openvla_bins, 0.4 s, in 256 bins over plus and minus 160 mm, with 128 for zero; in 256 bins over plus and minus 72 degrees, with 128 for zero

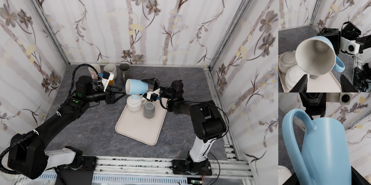R 18 -28 846, -97 -23 9, 18 -91 -38, 74. L -91 -3 787, 90 -14 40, 42 40 -81, 54. Camera 921, 0 -56 -83

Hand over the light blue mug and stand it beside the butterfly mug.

128 128 128 128 128 128 91 128 125 123 131 129 128 147
